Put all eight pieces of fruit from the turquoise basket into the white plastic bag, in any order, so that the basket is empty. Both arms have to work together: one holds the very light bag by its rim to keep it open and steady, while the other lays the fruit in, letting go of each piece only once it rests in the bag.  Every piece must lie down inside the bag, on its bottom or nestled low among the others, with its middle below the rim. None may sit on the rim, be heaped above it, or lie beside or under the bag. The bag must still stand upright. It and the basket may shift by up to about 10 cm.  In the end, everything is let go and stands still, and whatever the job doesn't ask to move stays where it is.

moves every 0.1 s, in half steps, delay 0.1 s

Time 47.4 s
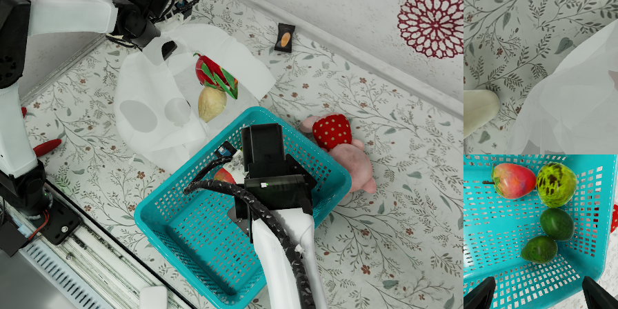C562 R515667322514588544570460558092 L459686422509586550567532432003

R512500483498498494500
R508502481
R508502481
R508502481
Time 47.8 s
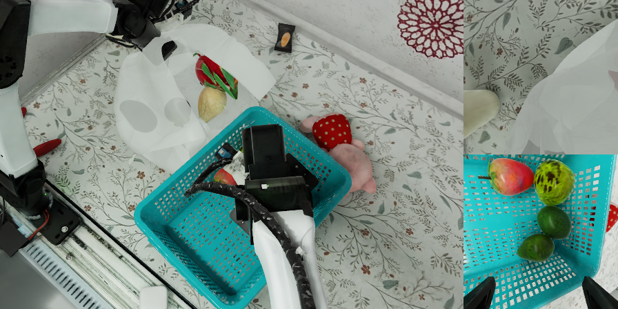C562 R516667322516588545568458559092 L459686422509586550567532432003

R506500485
R502502490
R501502494
R501504494
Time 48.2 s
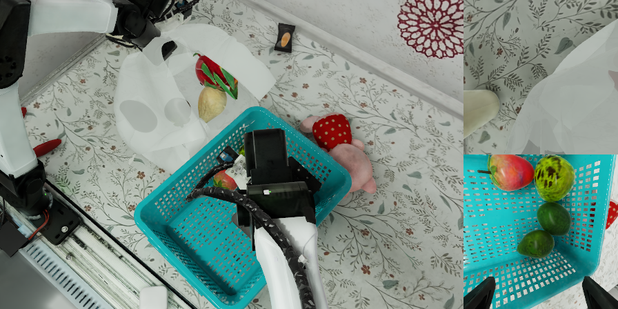C562 R517666321516588545568457559092 L459686422509586550567532432003

R500504497
hold
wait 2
R512536511
R525568521
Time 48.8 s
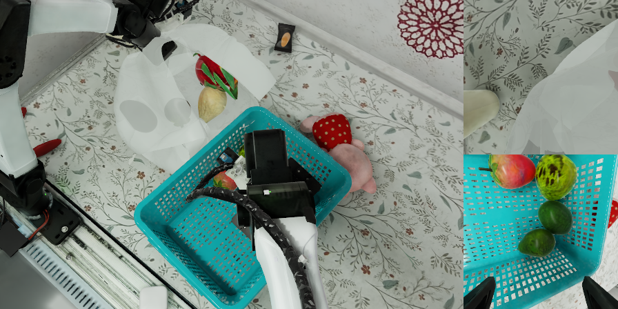C562 R517667320516588544568457560092 L459686422509586550567532432003

R532598533
R531606547
R524590555508496501500
R518570557514494501500
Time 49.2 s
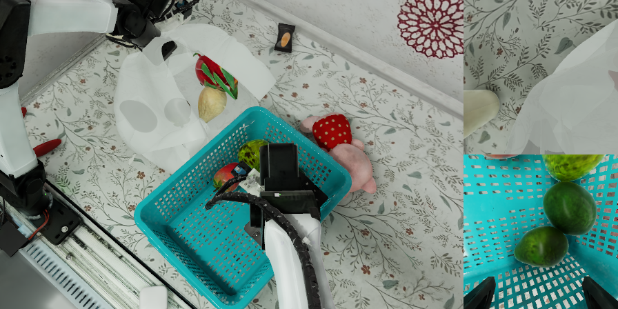C562 R524683320519590538569460560092 L459686422509586550567532432003

R511548555515494503500
R508536548514494501500
R502520537513496503500
R496510527510496502500
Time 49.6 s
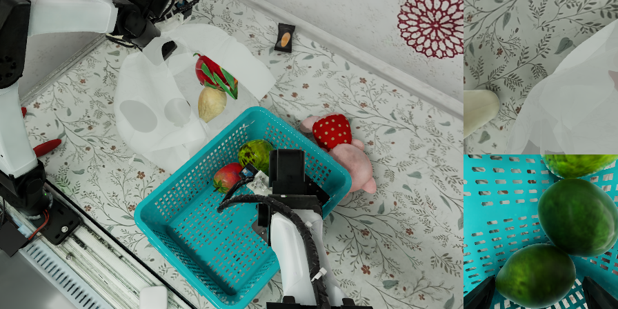C562 R527692325519589541568458560092 L459686422509586550566532432003

R495504519507498502500
R494504515
R494506512
R494506512
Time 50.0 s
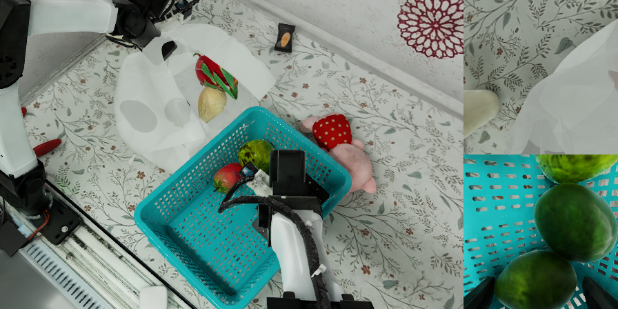C562 R527692327519588543568457559092 L459686422509586550566532432003

R495506509
R495504507
R495500504
hold
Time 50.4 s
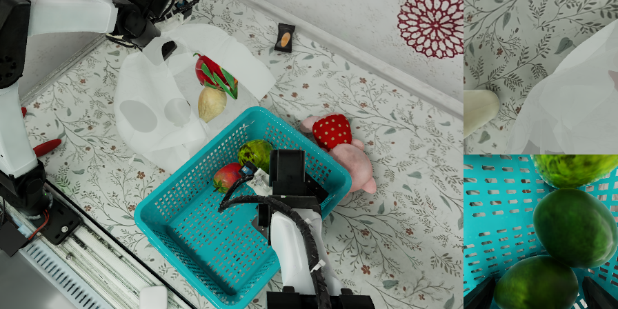C562 R527693328518588544568456559092 L459686422509586550566532432003

hold
hold
R500500500498500501460
R500500500498500501460
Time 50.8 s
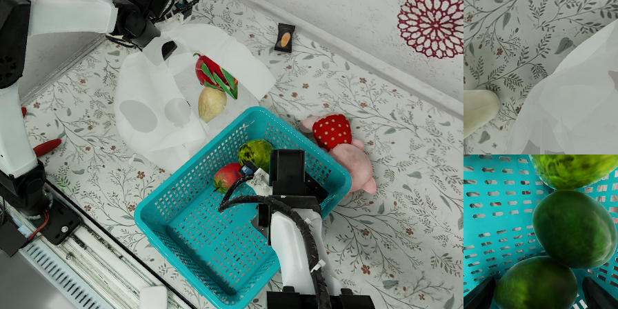C562 R527693328518588544568456559084 L459686422509586550566532432003

R500500500498500501462
R500498500500500500463
R500498500500500500463
hold
